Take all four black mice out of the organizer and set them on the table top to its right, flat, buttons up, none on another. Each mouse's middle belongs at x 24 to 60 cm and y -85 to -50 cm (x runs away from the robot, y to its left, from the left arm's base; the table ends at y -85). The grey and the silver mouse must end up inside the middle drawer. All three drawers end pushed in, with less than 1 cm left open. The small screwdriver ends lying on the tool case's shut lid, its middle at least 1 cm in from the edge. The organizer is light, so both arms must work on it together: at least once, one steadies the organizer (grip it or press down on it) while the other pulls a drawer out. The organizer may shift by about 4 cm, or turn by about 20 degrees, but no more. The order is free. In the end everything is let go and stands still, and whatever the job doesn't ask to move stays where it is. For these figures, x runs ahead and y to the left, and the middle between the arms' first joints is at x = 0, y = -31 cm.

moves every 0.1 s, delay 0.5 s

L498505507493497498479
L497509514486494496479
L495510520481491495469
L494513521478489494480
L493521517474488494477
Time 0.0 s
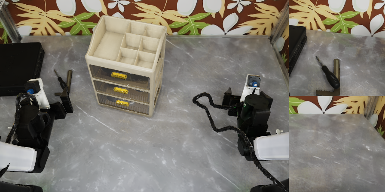C555 R585669375525529592597492477095 L426664372495516599599491506091

L493527514472488494486
L494528513471488494492
L494528511470488495500
L495525510470488495500
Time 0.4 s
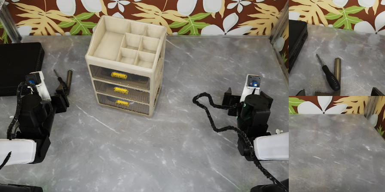C555 R585669375525529592597492477095 L426663378491526596598488513056

L496523508471488495500
L497522507471488495500
L498521504471488495500
L498518498478490497500
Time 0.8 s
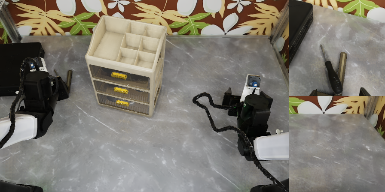C555 R585669375525529592597492477095 L425667386484548586596486526042

L498516495479491498500
L499515494480491499500
L499510500481492499500
L499508498486494499500
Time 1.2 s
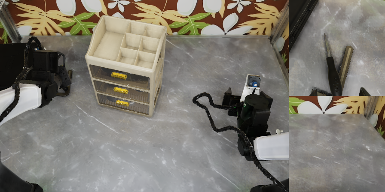C555 R585669375525529592597492477095 L425670393480568570592488538042

L498508494486494500500
L499508495486494499500
L499507500486494499500
L500507500486494499500
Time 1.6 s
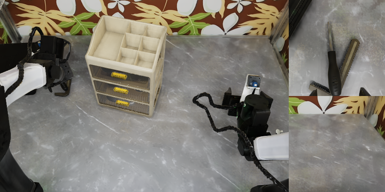C555 R585669375525529592597492477095 L425673396478579557588492546042

L500507496487495499500
L500507493490496499500
L500506490492498500500
L500505492494499500500
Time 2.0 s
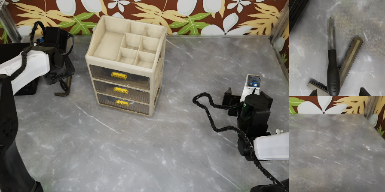C555 R585669375525529592597492477095 L425673398476585548586495551042

L500504495496499500500
L500503497497499500500
L500502497
L500501498
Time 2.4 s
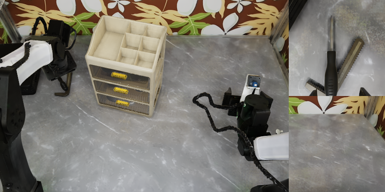C555 R585669375525529592597492477095 L425674398475588540584498555042

hold
hold
hold
hold
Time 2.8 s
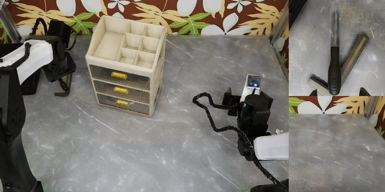C555 R585669375525529592597492477095 L425675397475589538583500555042

L497507504
L494513508
L490519511501501501500
L489520514
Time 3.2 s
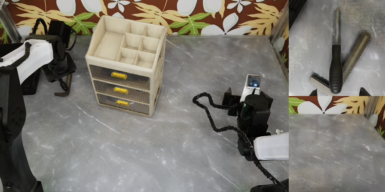C555 R585669375525529592597492477095 L425675396475590537583501556042

L485519514503502501500
L484519514503502501500
L485524513502502501500
L486529513
L488529511
L489525509
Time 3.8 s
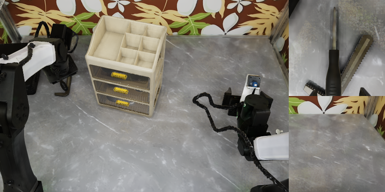C555 R585669375525529592597492477095 L424681400475590536583501555042

L491516507
L492510506
L493508503
L493508501
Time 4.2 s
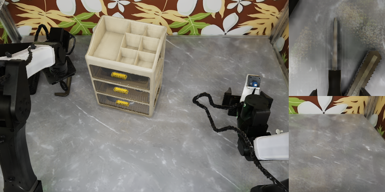C555 R585669375525529592597492477095 L421689404475589537584501555042

L494508499500500501495
L494508498499500501495
L494508497499500501490
L494508496499500501490
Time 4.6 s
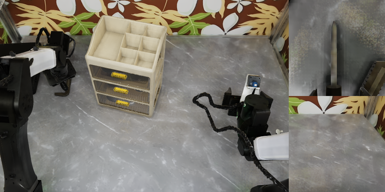C555 R585669375525529592597492477095 L420692406475589539584500554042

L494507496498500501490
L496504497499500500490
L498500500500500500490
L499500500500500500490
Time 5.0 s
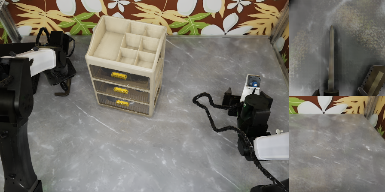C555 R585669375525529592597492477095 L420692407475588540584499554034

L500500499500500500491
L500500499500500500491
L500500500500500500495
L500500499500500500495
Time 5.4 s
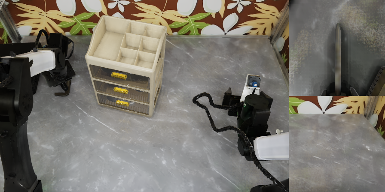C555 R585669375525529592597492477095 L418694406475589539584500554018

L500494499500500500495
L500488499500500500505
L502473497
L503459494
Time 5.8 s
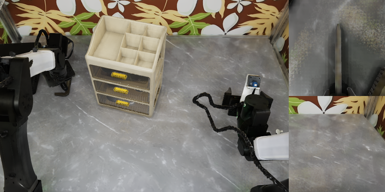C555 R585669375525529592597492477095 L418694406475589539584500554017

L505444493
L506431496503500500500
L507440501505500500500
L505457501504500500500
L504476498
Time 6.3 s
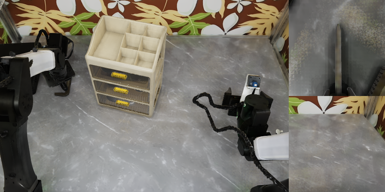C555 R585669375525529592597492477095 L418693404474590536584502554017

L504483499
L504482502503500500500
L505481503504500500500
L504481505505500500500
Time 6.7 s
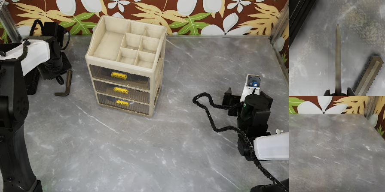C555 R585669375525529592597492477095 L418680404475589537584501554017

L504482505505500500500
L501487504504499500500
L499494502
hold
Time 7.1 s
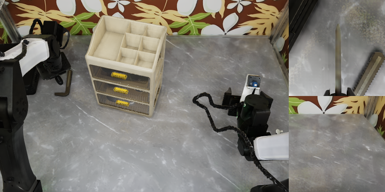C555 R585669375525529592597492477095 L418681402474590535584503554017

L499503499
L499503499
L499503499
L499503500
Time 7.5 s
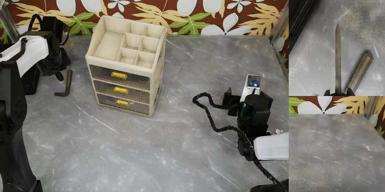C555 R585669375525529592597492477095 L419675404475589539584500554017

L500503499
L500503500
L500503500
L500503500
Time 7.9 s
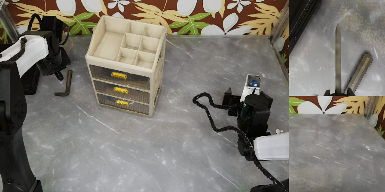C555 R585669375525529592597492477095 L419675404475588539584500555017

L500503500
L486501496503504501500
L471499493507507503500
L461495491511509504500
L454485498515511503500
L456479506518513503500
L460481509518516503500
L462485513516517502500
L462486516513518501500
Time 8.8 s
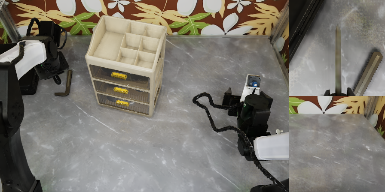C555 R585669375525529592597492477095 L411678398473587541585502552017

L462485519512518501500
L466491521509519500500
L471496524507518499500
L478501525505517499500
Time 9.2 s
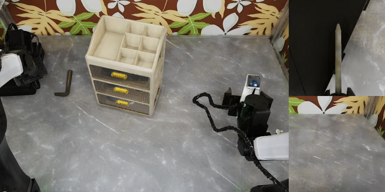C555 R585669375525529592597492477095 L397676397475581552589498546017

L484503520504516498500
L488502516504514498500
L492501512503511498500
L495504510503508498500
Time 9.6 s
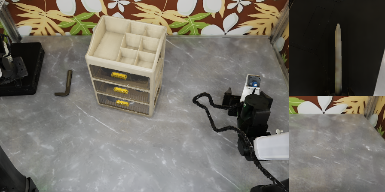C555 R585669375525529592597492477095 L383673400480577560593496536017

L498507509502507498500
L498509510502505498500
L496508511502504499500
L495505510503504499500
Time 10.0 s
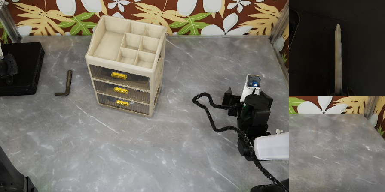C555 R585669375525529592597492477095 L377674404486576563596495528017

L496504509504504499500
L496504508504504499500
L497503508504503499500
L498503507503503499500
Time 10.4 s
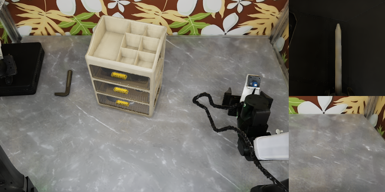C555 R585669375525529592597492477095 L377677405488577562597494525017

L498502507503503499500
L498502506503503499500
L498502506503503499500
L498501506503503499500
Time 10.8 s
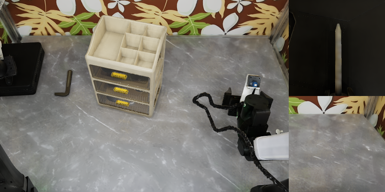C555 R585669375525529592597492477095 L376678406489577563597494525017

L498501506503503499500
L499501504
L500502502
L501502500
L501502499
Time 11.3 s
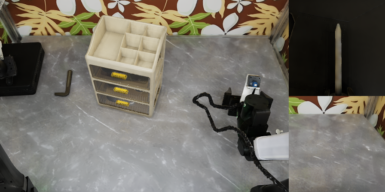C555 R585669375525529592597492477095 L376678407489576564597494524017

L501503498
L501503498
L501503498
L501503498
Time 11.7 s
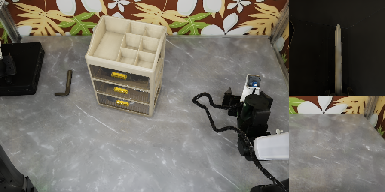C555 R585669375525529592597492477095 L376678408491575566597493522017

L501502498
L501502498
L501502499
L501502498499500500517
L501502498499500500517
L502490489499500500511
L503478479
L503473477
L509471472504505505500
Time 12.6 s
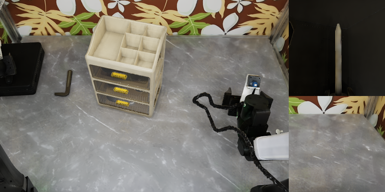C555 R585669375525529592597492477095 L376678408491575566597493522028

L514471473509512510500
L522475474512517513500
L523471482516520516500
L524466491518522518500
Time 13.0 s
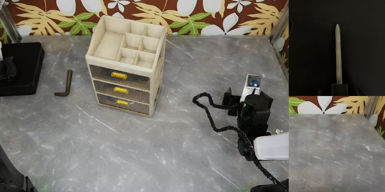C555 R585669375525529592597492477095 L376678404492577563597492522033

L527464494519523518500
L530464497519523519500
L534466497519523519500
L536468497519524519500
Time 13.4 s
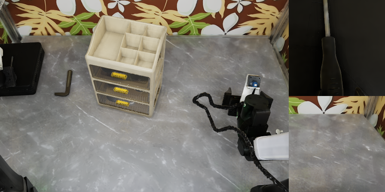C555 R585669375525529592597492477095 L383676393495574567599498510033

L538469497519524518500
R488491502498495500486 L534470498518521517500
R476482504496490501486 L531471499517519515500
R467473507495486501492 L529472500516518514500
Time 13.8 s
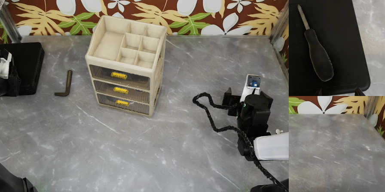C555 R585669375525529592597492477095 L390672387500566575599512490033

R459471507493483501486 L528474498515517513500
R458481504489482500486 L529476497515517513500
R459489501486481499493 L529477496514516512500
R459489499485481499486 L529477495514516512500
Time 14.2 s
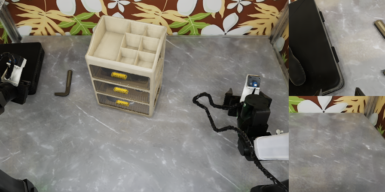C555 R584668375524530592597491478082 L400669385508557582592527472033

R459486497486481499486 L529477495515516512500
R458482496487481499492 L529478494515516512500
R459480495488481499491 L530479494514516512500
R460480494487481499491 L530479494514516512500
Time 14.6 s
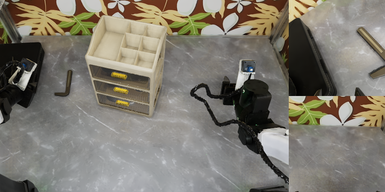C555 R572655379508532594600493494068 L408667383515551585584539462033

R460480493488481499495 L530479493514516512500
R460481491487481499500 L529481492514516511500
R459485490487481498500 L529482491514516511500
R460486490486481498500 L529483491514515511500
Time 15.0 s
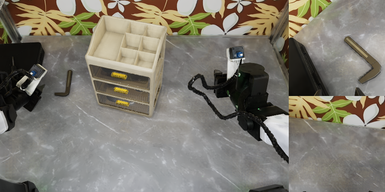C555 R560647381492541591599493512050 L415665380522546586573550454033

R459485489487480497500 L530483491514515511500
R459485488488480497500 L530483490515516511500
R459485486489480497500 L529483490514515511500
R458487485489480497500 L529484489514515511500
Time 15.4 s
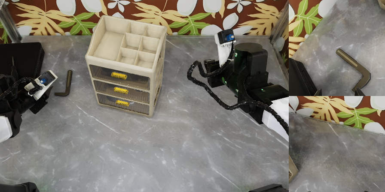C555 R549636381477547585596495528046 L423664378531541586561561449033

R457488486489480496500 L529484489514516511500
R457489486490480496500 L528485489514515510500
R456492486490480495500 L528486488514515510500
R455495485491480495500 L529487487514515510500
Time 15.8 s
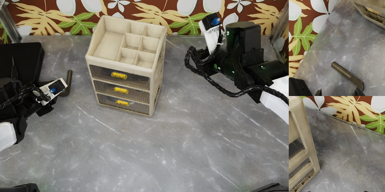C555 R537628381464554576589497545046 L431663375539537584547571447033

R454496485492480495500 L529487487514515510500
R453500485492480495500 L528487487514515510500
R453502485493480494500 L528488487514515510500
R454504486493480494500 L527489486513515510500
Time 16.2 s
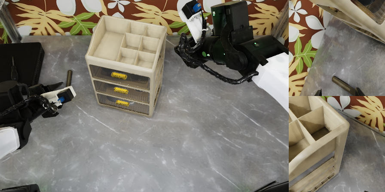C555 R524621380453559565580498560046 L439662372547534581532579448033

R454508485493479494500 L527489485513515510500
R455511485493479495500 L527490485513515509500
R455513484494479495500 L527493484512515509500
R455517484494480495500 L527495484512514509500
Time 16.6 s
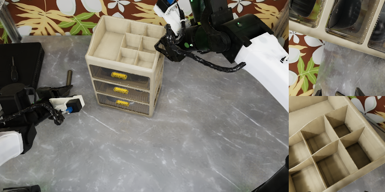C555 R509618379444564553568498573046 L446661369555532577517586452033

R459517485494481496500 L524494485512513508500
R465517486494483496500 L521493486511511507500
R472516487494485497500 L517492489510509506500
R479513486495488497500 L514491491508508504500
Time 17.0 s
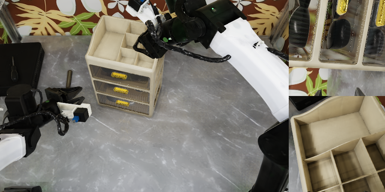C555 R494619378439568540553498585046 L454660365563531571502591459033

R487511486495491498500 L513493491508508504500
R493508487496493499500 L513494491507507504500
R496507489496495499500 L515494490507508504500
R496506491497495499500 L514494490506507503500
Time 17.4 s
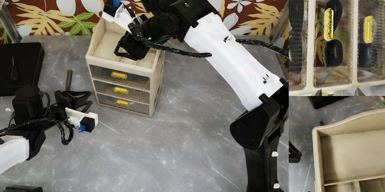C555 R482622377436571530540498591046 L460660362569531566490594467033

R497506491497496499500 L511494491506506503500
R496505492497496500500 L511494492505506503500
R496505493497497500500 L511494492505506503500
R497504495498498500500 L509494493505505502500
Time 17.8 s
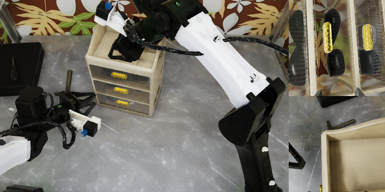C555 R479623376435572526536499593046 L464660360571530563483595473033

R498504497 L506493495504503501500
R499503499 L504492496503502500500
R500503500 L504492497503502499500
R500503501 L504492497503502499500
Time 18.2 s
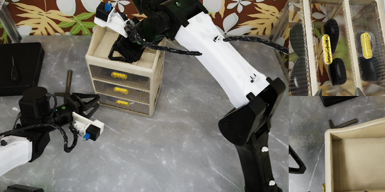C555 R479623375435572523534500594046 L466660358574531560478595477033

R500503501 L504492497502501499500
R500502501 L503492497
L502495498
hold
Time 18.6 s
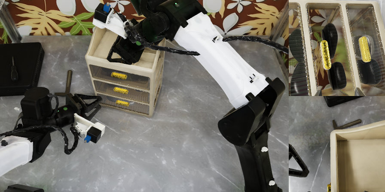C555 R478624374434572522533501594046 L467660358574531559477595479033

hold
hold
hold
hold
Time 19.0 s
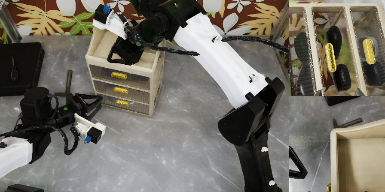C555 R478625374435573521533502594046 L468658357575529559477596482033

hold
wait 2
R495509502500499500495 L512505506500494500500
R489518503500499500495 L526509512500487500500
R487522503 L530509515501484500500
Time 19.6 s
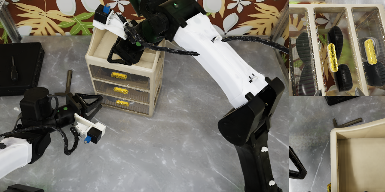C555 R478625374435573521533502594046 L468658357575529559477596481033

R485519503501498501500 L523504525503479500500
R486516505 L517497534506476499500
R489518506 L510489539507480498500
R490521506 L506480541508485496500
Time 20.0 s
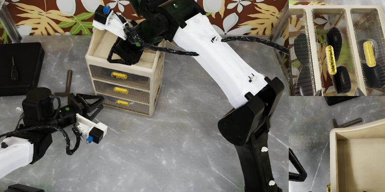C555 R478628374435573521533502595041 L474661356575532558477595479033

R496519505499502497500 L499474533509489495500
R501517505498503496500 L497478522508493496500
R504516505497503496500 L496483514506496497495
R506516505497503496500 L497483512506496497495
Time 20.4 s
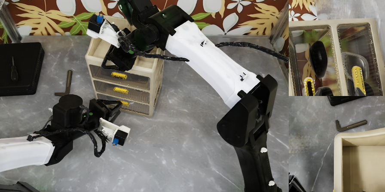C555 R472632374432571520529501596041 L484669360565538566475592471033

R506516505497503496500 L497484512506496497494
R506516504497503495500 L497485512505497497500
R506515502496503495500 L497485511505497497500
R505515501496503495500 L497486510505497498500
